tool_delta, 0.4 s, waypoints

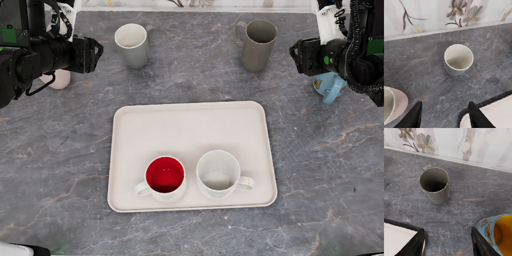R 237 526 445, -22 65 73, 96 3 27, 58. L -232 527 453, 24 67 70, 96 -6 -28, 58. Camera 714, -1 90 44, 100 1 0

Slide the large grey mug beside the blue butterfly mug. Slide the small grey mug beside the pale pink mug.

R538456553508472489488 L533545548489468519488
